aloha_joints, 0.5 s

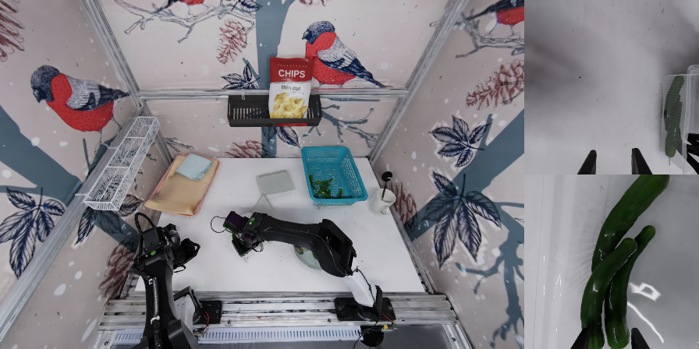R joints 63 128 103 -50 -1 28, 218 132 38, 8 23 -97, 57 -81 -15, 27. L joints 29 50 31 -50 30 -6, 196 316 89, 50 -29 -82, 35 -80 49, 26. Camera -107 60 898, 64 -1 -77, -2 -100 0
[0.505, 0.869, 0.535, -0.874, 0.527, -0.102, 0.27, 1.102, 2.240, 1.791, -0.877, -0.015, 0.491, 0.28]

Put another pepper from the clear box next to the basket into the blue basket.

[0.505, 0.869, 0.535, -0.874, 0.527, -0.102, 0.27, 1.092, 2.247, 1.791, -0.875, -0.016, 0.482, 0.27]
